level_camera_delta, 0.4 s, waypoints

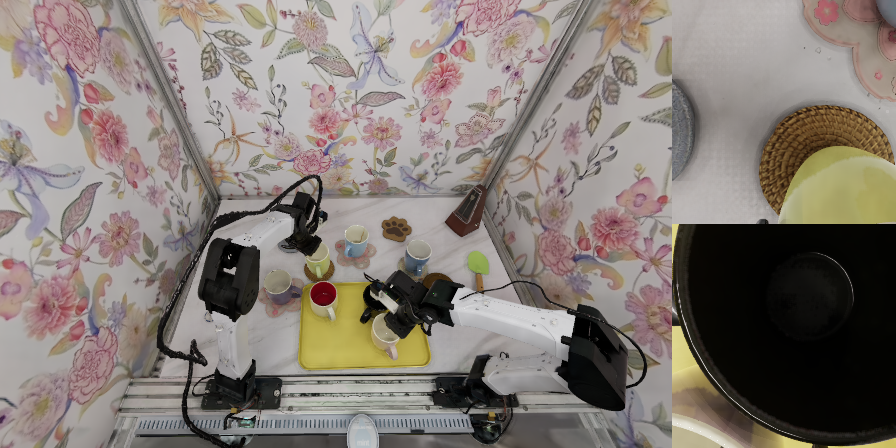R 161 777 315, -21 95 21, 71 0 70, 30. L -88 768 558, 18 95 26, 82 0 -57, 9. Camera 860, 0 75 66, 100 0 0

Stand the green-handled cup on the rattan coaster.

R494498506503500504501 L501508502501501500491
